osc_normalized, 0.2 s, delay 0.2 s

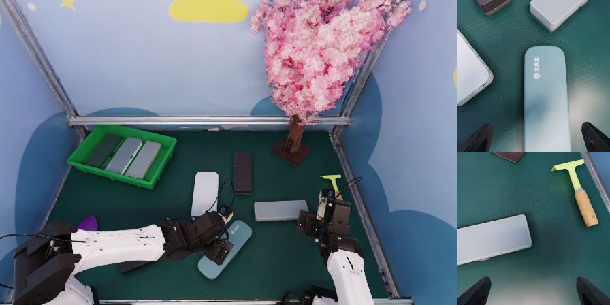R 253 -357 101, 65 -14 -75, -20 -98 0, 92. L 199 -38 89, 42 -40 -82, -65 -76 4, 92. Camera -132 -54 891, 65 -2 -76, -1 -100 2

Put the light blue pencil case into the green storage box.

[0.000, 0.000, 0.000, 0.000, 0.000, 0.000, -1.00, -0.018, -0.029, -0.010, 0.002, 0.004, -0.014, -1.00]
